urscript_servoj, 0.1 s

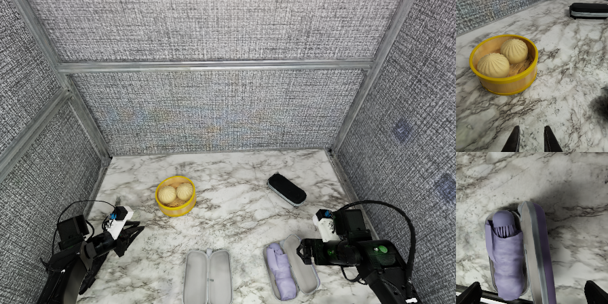R joints 2 50 48 -65 -13 5, 188 -260 147, 36 24 -90, 4 -97 -25, 92. L joints 26 72 38 -23 57 52, 297 295 142, 64 -63 -45, -70 -71 0, 21. Camera -64 19 864, 69 -4 -72, -5 -100 1
servoj([0.0311, 0.8781, 0.8306, -1.1290, -0.2285, 0.0868]) # right
rq_move(1) # right
servoj([0.4604, 1.2515, 0.6619, -0.4052, 0.9982, 0.9104]) # left
rq_move(197) # left

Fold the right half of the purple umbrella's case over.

servoj([-0.0360, 0.8935, 0.7076, -1.0457, -0.3624, -0.0759]) # right
rq_move(0) # right
rq_move(194) # left
